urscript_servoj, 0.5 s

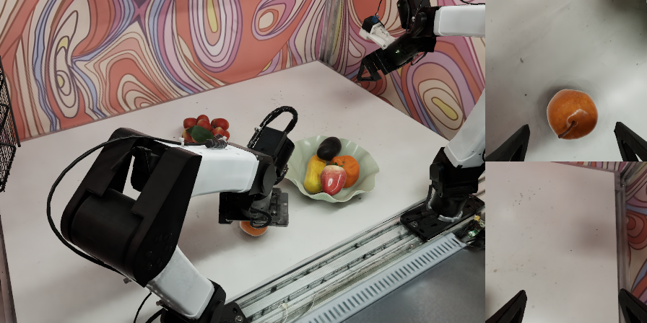R joints -20 81 61 -32 -13 -25, 367 -399 166, 65 0 -76, 13 -99 11, 94. L joints -60 70 35 -31 -13 -25, 161 94 53, 38 -23 -90, -53 -85 0, 84. Camera -301 385 659, 66 -38 -64, -50 -87 1
servoj([-0.3439, 1.4070, 1.0715, -0.5566, -0.2264, -0.4423]) # right
rq_move(3) # right
servoj([-1.0501, 1.2260, 0.6142, -0.5392, -0.2193, -0.4412]) # left
rq_move(29) # left

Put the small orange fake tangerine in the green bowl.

rq_move(1) # right
servoj([-1.0324, 1.3160, 0.5704, -0.3962, -0.2112, -0.4222]) # left
rq_move(28) # left
